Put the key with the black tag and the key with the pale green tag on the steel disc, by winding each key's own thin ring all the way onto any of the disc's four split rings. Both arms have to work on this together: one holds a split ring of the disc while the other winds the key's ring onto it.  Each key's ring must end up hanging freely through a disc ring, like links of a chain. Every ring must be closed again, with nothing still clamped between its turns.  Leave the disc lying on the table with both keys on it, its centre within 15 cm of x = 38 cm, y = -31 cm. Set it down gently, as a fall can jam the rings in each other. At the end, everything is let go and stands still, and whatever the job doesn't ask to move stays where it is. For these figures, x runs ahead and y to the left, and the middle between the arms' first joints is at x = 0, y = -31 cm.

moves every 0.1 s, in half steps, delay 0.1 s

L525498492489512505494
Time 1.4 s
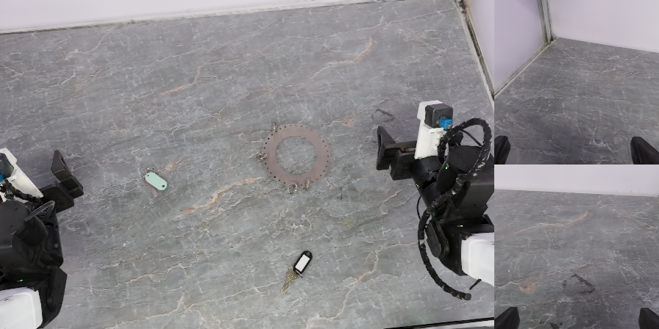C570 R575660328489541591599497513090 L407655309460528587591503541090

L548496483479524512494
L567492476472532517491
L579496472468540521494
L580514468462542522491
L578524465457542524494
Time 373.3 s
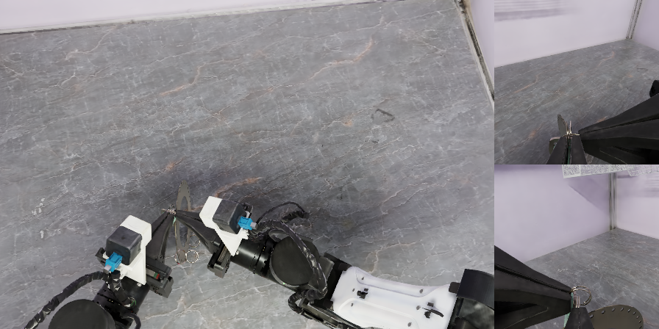C570 R478638281408502540540515590002 L474635282540520590591502459002

R503506508 L496506498
R503506506 L496506498
R501504506 L496506498
R503506508 L496506498
R503506508 L496506500
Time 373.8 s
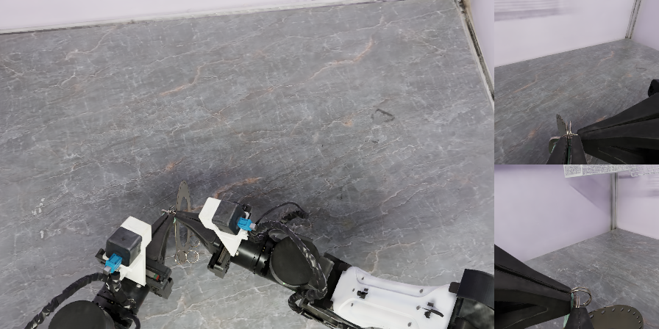C570 R477638281408503539539514591002 L475635282540520589591502459002

R503504508 L496504502
R503502508 L496504502
R503502508 L496502502
R503500508 L496502502
R503498508
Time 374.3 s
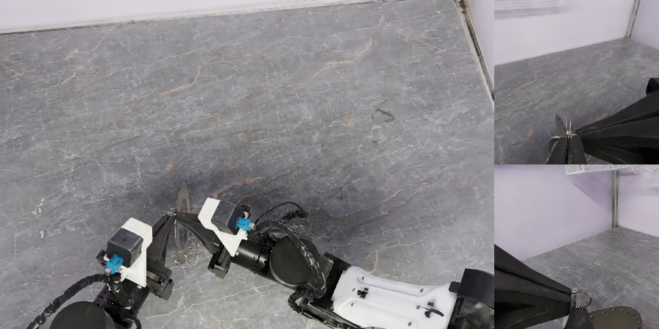C570 R477639281408504539539514591002 L475636281540520589591502459002

R503498508
R501498506
R501498506
R502498504
R502498504
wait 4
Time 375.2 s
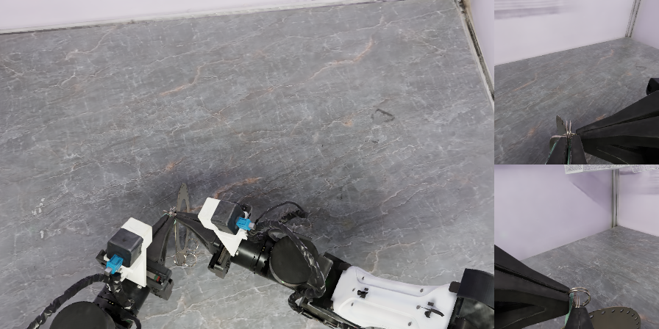C570 R477639281408504539539514591002 L474636282540520589591502459002

hold
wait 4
L500500500493500485500
L498502502487502473500
L498502502482504460500
L500502500479506452500
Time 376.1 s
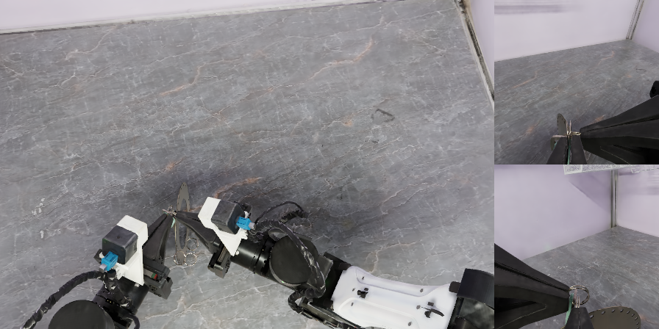C570 R477639281408504539540514591002 L473636282539521590592495461002

L507500495477508448500
L509496495475510445500
L506494497475510445500
L506494497475510445500
L508496497475508447500
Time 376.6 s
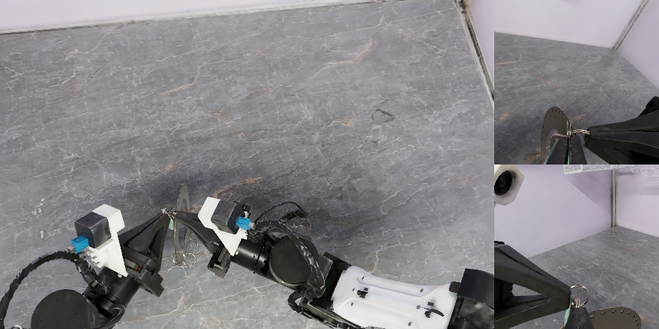C570 R477639281408504539540514591002 L472638283547521586585462463002

L508496497475508447500
L506496497475508447500
L506492499475508447500
L506494499473508447500
L508494499473510449500
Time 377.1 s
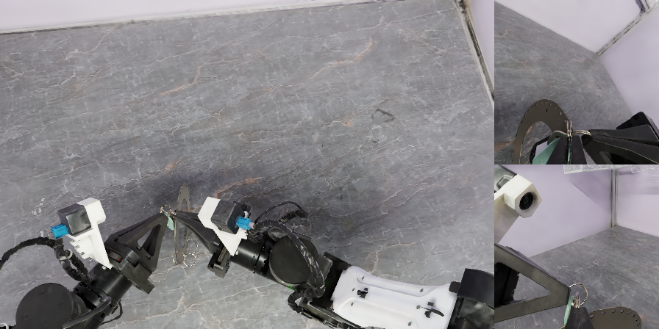C570 R477639281408504540540514591002 L471639283554520582568433471002

L508494497473510449500
L506494497471508449500
L506496497471508449500
L506494497471508451500
L504494498471508451500
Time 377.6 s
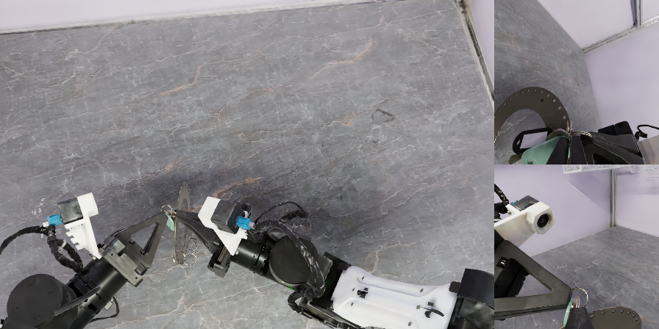C570 R478639282408504540540514591002 L471640283561518577545412485002

L504494498470508453500
L504494496479506466513
L504492496488504479513
L504492496495504487508
L504486496501504492500
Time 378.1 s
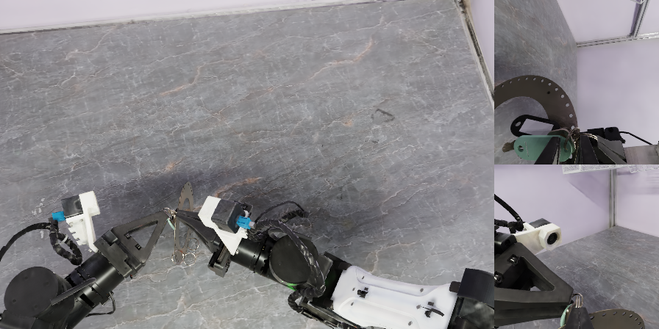C570 R478639282408504540540514590002 L471642283565517574525403500013

L504486496505504494500
L504488496504504496500
L504488498504504496500
L502490498
L496492496
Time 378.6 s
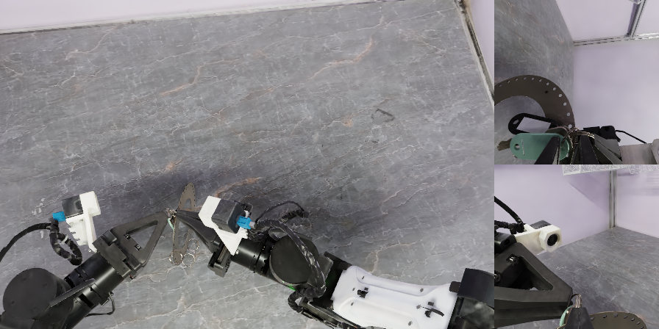C570 R478639282408504540540514591002 L472641283566515573522403500013

L493496491
L489496487
L489502485
L487512485494500503500
L491520487492500503500
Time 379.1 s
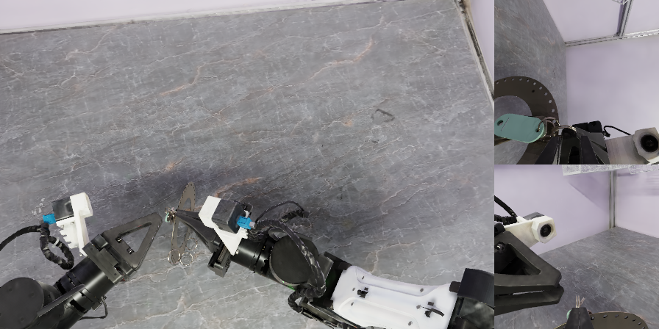C570 R478639282408504540540514591002 L470637281567510574521402495013

L495524491489500505500
L499524494489502505500
L498522498492500503500
L498518498494500503500
L498516500494500503500
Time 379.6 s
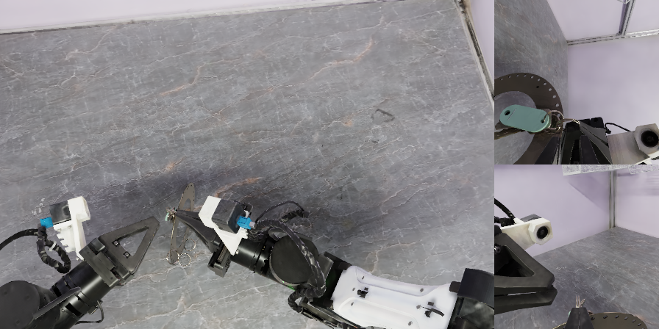C570 R478639282408504540540514591002 L469638280567512573521402497013

L498512500
L500510500
L500504500
hold
hold
